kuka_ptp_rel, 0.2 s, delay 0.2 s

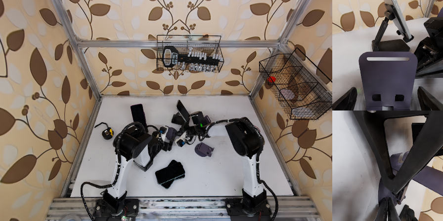R joints 26 124 69 5 -33 -108, 398 6 15, 24 75 -62, 42 49 76, 0. L joints -33 124 31 78 -2 0, 378 66 30, 82 -51 -25, -53 -85 0, 84. Camera -162 77 885, 65 -1 -76, -1 -100 0

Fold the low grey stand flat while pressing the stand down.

R: PTP_REL {A1 0.02, A2 -0.03, A3 -0.07, A4 0.04, A5 0.00, A6 0.01}
L: GRIP(82.5)
